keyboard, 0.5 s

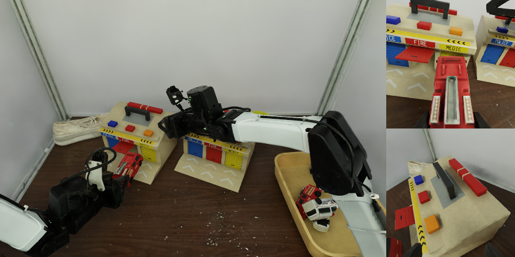R -74 480 630, -68 42 60, 70 13 70, 60. L -210 560 470, 35 25 90, 94 -16 -31, 41. Camera 669, 0 63 78, 100 0 0

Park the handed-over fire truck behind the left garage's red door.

R> a14 f1 w13 i3 q3 l2 L> a38 f12 w29 j5 x41
